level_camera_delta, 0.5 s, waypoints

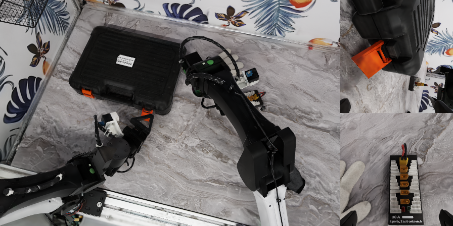R 211 659 300, 68 70 21, 26 4 -97, 92. L -79 676 195, 50 43 75, 35 -89 28, 92. Camera 752, 0 94 33, 100 0 0

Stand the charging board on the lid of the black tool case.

R506509503499499498501 L507495505502504497501
